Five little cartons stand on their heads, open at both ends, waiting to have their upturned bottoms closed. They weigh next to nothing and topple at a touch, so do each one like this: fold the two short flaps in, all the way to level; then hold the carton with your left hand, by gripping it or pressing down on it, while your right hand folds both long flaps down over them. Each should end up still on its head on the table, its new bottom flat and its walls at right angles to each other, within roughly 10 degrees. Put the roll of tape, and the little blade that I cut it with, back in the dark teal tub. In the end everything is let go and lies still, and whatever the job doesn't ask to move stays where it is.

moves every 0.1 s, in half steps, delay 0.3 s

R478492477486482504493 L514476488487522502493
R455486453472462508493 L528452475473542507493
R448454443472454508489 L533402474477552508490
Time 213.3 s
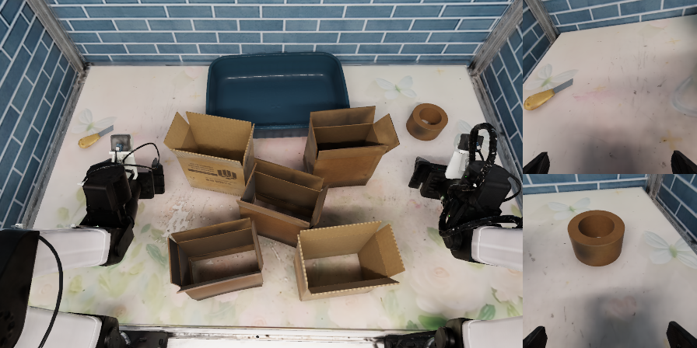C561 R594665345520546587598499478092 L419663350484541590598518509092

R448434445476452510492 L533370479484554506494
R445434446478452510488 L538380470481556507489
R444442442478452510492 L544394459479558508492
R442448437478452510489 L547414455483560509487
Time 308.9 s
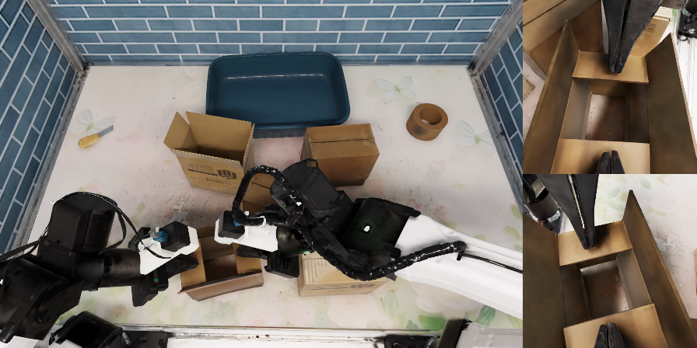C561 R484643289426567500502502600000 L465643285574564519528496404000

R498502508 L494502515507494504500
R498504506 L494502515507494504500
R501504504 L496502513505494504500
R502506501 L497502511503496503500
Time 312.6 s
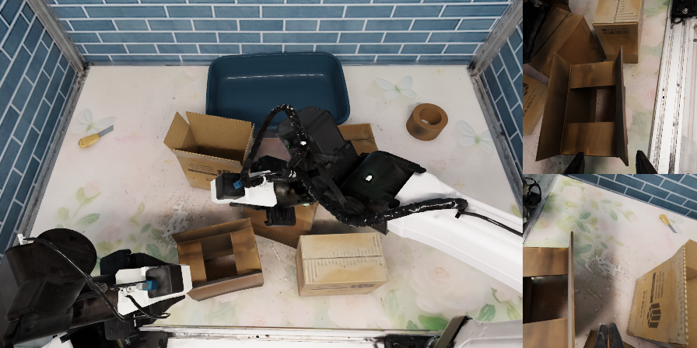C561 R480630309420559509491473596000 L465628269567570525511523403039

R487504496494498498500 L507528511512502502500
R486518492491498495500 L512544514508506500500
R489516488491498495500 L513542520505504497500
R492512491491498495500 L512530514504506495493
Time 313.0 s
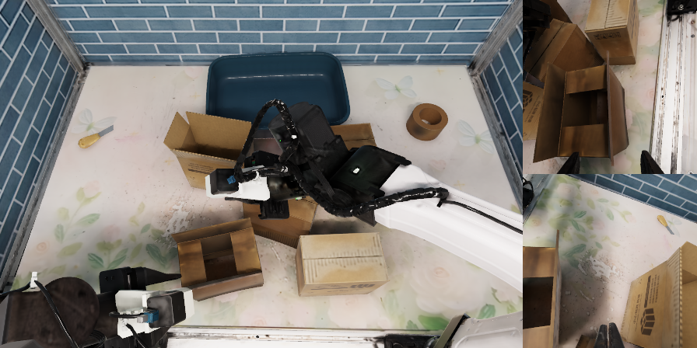C561 R478632310420560509490473596000 L464628270565569532515530406045

R497504495493500496500 L512520510504504495493
R499504496493500496500 L507518511
R499500496495500496500 L503518509503498497500
R499498498 L500516513
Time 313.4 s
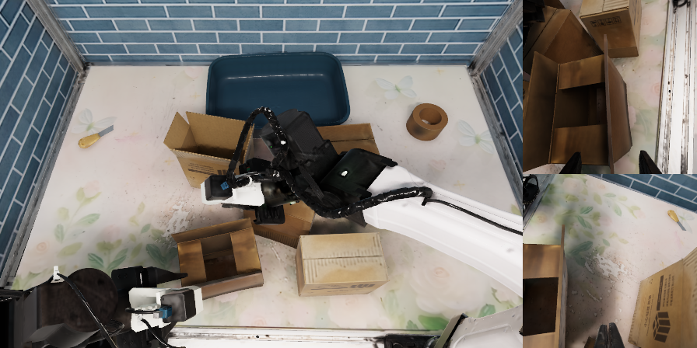C561 R477637309422563505488477597000 L465636273563570533515531406038

R499498498497500497500 L501516511502496499500
R499500498 L500518513502494499500
R499502498495500496500 L498518512502494501500
L498514512
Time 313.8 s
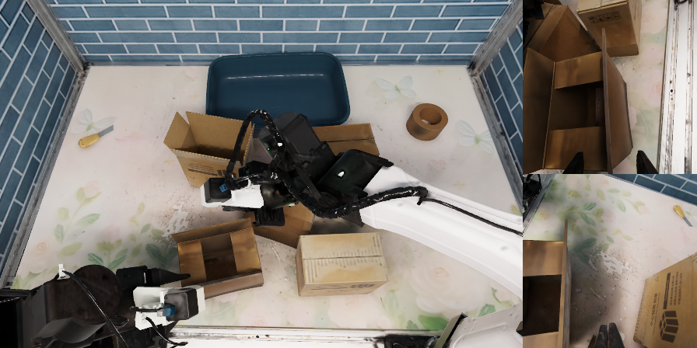C561 R477638308423564504488479597000 L465638274563570534516531406038

L499508510
R498492499 L502504509
R498488501 L500506506
R498490501 L500506506
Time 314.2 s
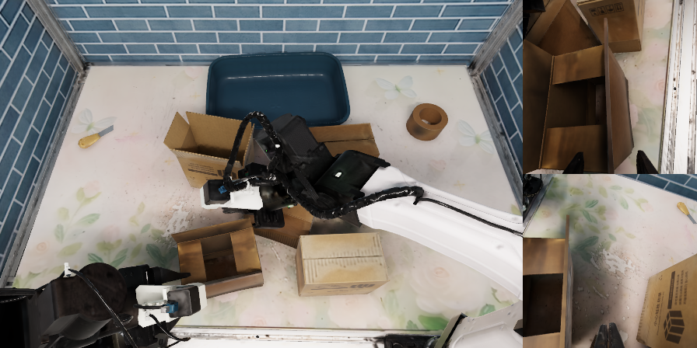C561 R477639307424565503487481597000 L464640275562571534516531406038

R498492501 L500506506
L500504506
L500500506
L501498504
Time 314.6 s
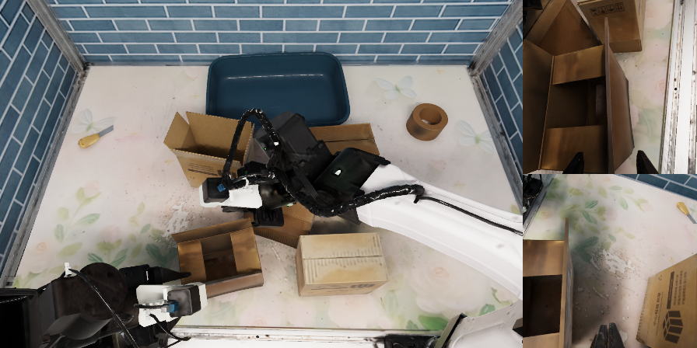C561 R477638308424565503487481597000 L464640275562571534516531406038

L499498504
hold
hold
hold
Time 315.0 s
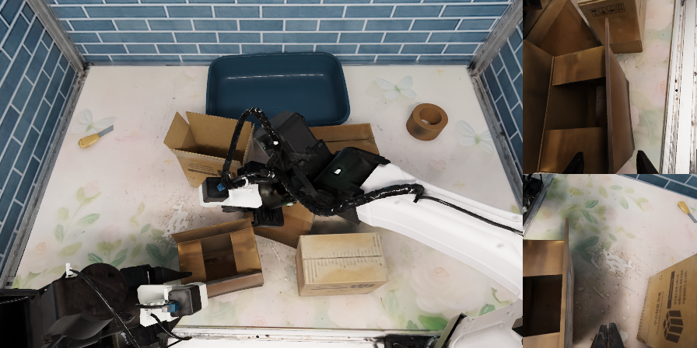C561 R477638308425566503487481597000 L465640275563570535517532407038

hold
hold
L499500502500500500461
L499500502500502500461
R500500494498498501500 L500500500500502500484
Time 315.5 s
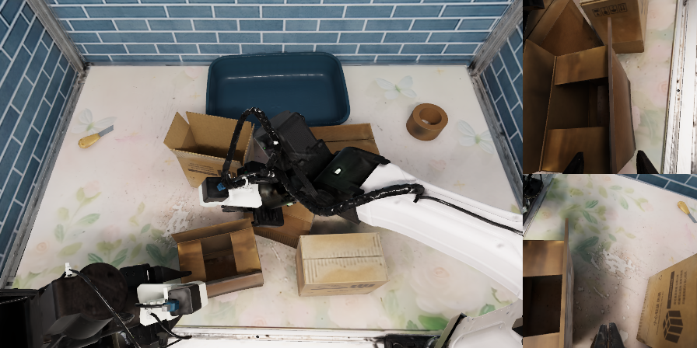C561 R477638308425566503487481597000 L465640275562570536518532407038

R501500490496496501500
R505500468482488503500 L501500496
R510500447470482503500 L501500496
R516502434462478503500 L501500496
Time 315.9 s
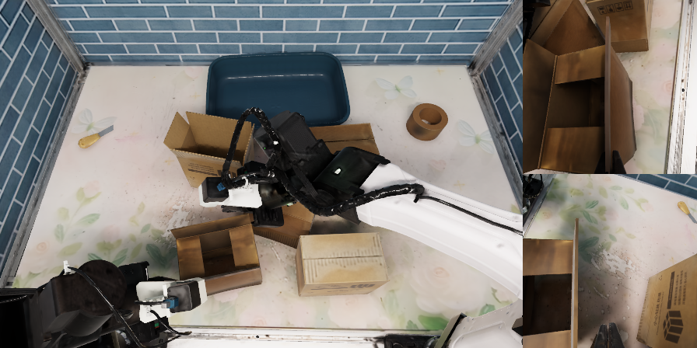C561 R477638307424565502487482597000 L464640277562569537519533407001

R519502429458478500500
R519506430459480498500
R521508437462484495500
R516522459471490491500
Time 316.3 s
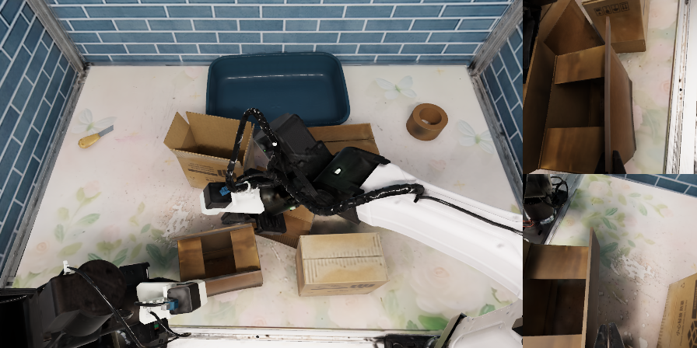C561 R477638301424564489480493598000 L464640276562570536517533407001

R511536476478494489500
R507546490483498487500
R507552496485498487500
R509538498490500491500
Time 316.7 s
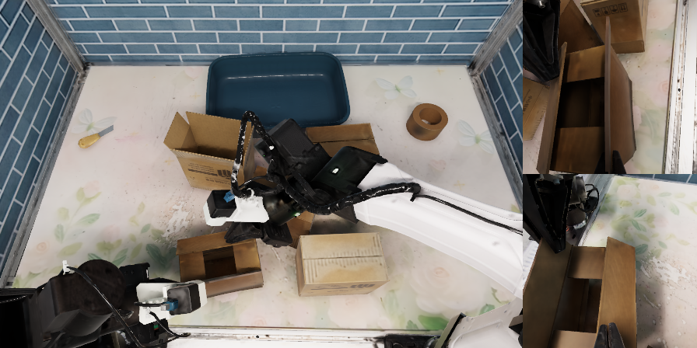C561 R479640293427562473473509596000 L464640276563569535517532407001

R511530499492502491500
R514500496501502496500
R514470494507502504500
R514468494507502504500
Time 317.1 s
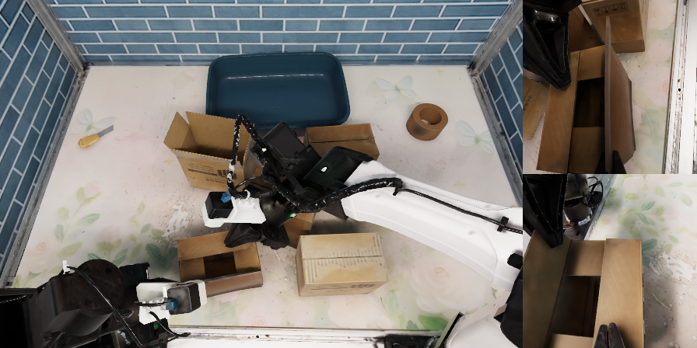C561 R478643293428562469472514595000 L464640276562570535517532407001

R520442487512500510500 L500500500500498500536
R527424481515498513500 L500500500500500500536
R524438482514500510500 L502500501500500500523
R541446481508496509500
R554458479503494505500
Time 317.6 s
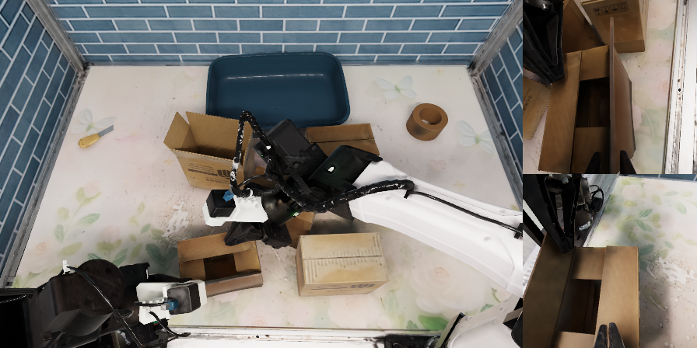C561 R479637292425560472471509595000 L464640276562570536517532407036

R552470474501494502500 L502500499
R541472468503496505500
R522480446503496505500 L485482500503494489500
R515494429501498504500 L468466501509488478500
